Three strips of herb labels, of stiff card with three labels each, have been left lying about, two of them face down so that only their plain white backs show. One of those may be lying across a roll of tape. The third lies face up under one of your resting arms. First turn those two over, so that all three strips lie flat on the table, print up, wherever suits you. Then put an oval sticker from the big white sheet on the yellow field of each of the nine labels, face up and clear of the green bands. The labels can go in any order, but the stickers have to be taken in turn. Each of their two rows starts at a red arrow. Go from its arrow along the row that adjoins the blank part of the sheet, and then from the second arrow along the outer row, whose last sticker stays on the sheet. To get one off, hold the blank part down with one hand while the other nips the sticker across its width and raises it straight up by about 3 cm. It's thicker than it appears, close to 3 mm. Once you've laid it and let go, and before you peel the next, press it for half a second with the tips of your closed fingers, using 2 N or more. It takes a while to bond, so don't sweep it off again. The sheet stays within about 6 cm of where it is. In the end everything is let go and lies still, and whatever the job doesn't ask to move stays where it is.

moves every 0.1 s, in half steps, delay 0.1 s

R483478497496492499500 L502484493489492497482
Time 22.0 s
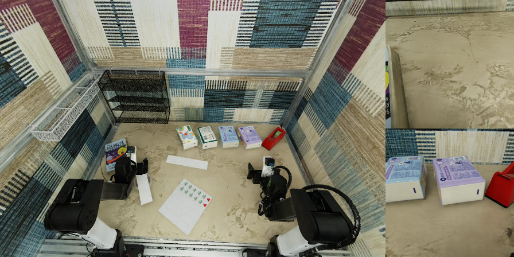C546 R580684366502522597600500498093 L425690381500544590600506497092

R465458492490484496500 L506470486477486491482
R451436489489478494500 L507452479470478490489
R439434492485472493500 L506448475468474487500
R437460489473468493500 L502474459458470488500
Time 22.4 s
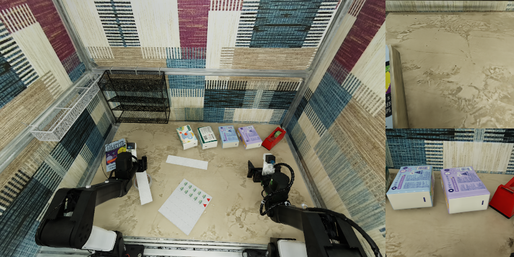C546 R576674365497521598600499503093 L427684380498550587600502501075

R435476485466468491500 L499500442449468488500
R431480481465466490500 L501508432446468488500
R427474479465466490500 L502502428449466488500
R427470476468464490500 L504496424452466488500
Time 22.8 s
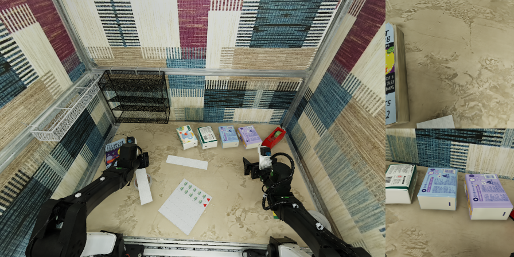C546 R567666364484531594598496518093 L430680375493566575599497512075

R427466473470464490500 L505494419453466489500
R425468472470462490500 L507496412455466491500
R423466469472460488500 L508498408455466491500
R420466469472458488500 L510504407456468492500
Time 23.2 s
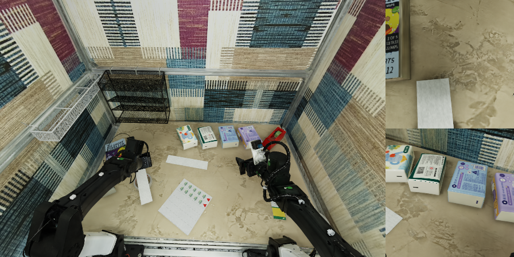C546 R556659361470543585593496535093 L434678366490581558597494525075

R417474469472458488500 L510506407458468494500
R421484468472460488500 L507510412462470495500
R430490468475462491500 L505512422466472497500
R441492471479468493500 L502512434470476498500
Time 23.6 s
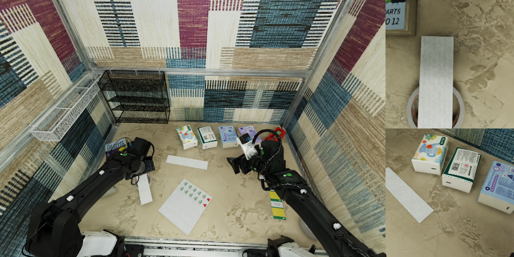C546 R544654358457555572585497553093 L438678355489590542593494537075

R461494477486478494500 L499508453479482498500
R465492481490480496500 L499504462483486500500
R468488484492482497500 L502502467486488500500
R466484488493482498500 L506500469487492498500
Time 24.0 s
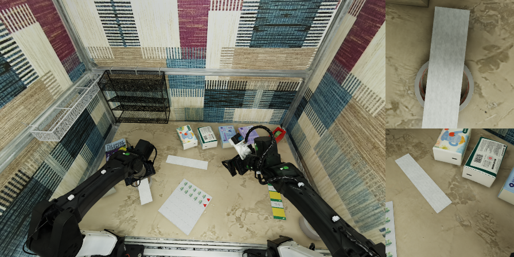C546 R538655355452562562579500562093 L439679348487594533589497545075

R468482490496482499500 L505500473487492498500
R470482490496484499500 L503500475489492500500
R472482491496484499500 L503500475489492500500
R472482491497484500500 L503500475489494500500
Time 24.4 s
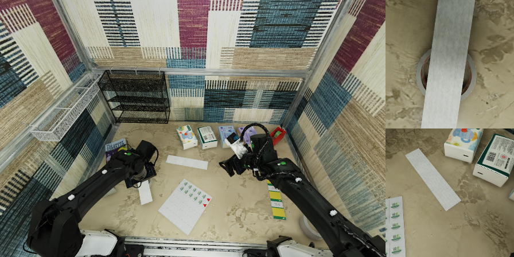C546 R535655354449566556575501566093 L440680345487595529588498547075

R475484491497486500500 L502500476489494500500
R480484491499488501500 L500500483492496500500
R483484494501490501500 L499498487493496501500
R487482496503492503500 L499498490496496501500
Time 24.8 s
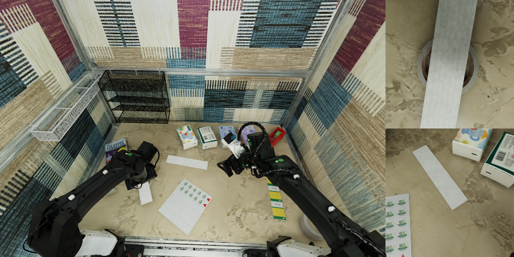C546 R532655353448568552572502569093 L441680343488596526587498549075

R487482498503494503500 L497498491494498503500
R487482498503494503500 L497496491
R487482498503494503500 L496498493
R490484498504494501500 L497498494
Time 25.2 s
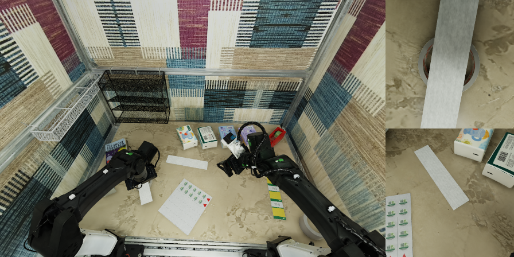C546 R532654353447567551571502570093 L441680343487596525587499550075

R494490500 L497500494
R497496500
hold
hold
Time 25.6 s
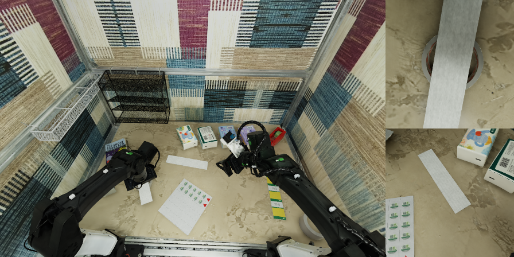C546 R531653353445566551570502572093 L441680342486596523587500550075

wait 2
L496524499487508493500
L492548494476516487500
L494574491466522483500
L496586487465524481500
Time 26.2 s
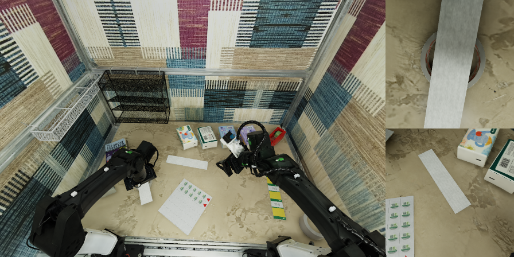C546 R531653353445566551570502572093 L440683342489598518588501548075

L503570486473522484500
L507560490480520486500
L509550494486518486500
L504552493486516488500
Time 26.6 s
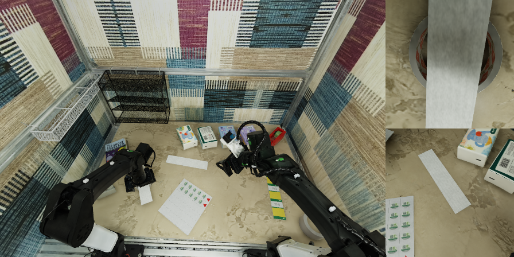C546 R531653353445566551570502572093 L439693341497600505591501541075

L500550492486512491500
L500538492490510493500
L499532493494508494500
L497530491496506496500
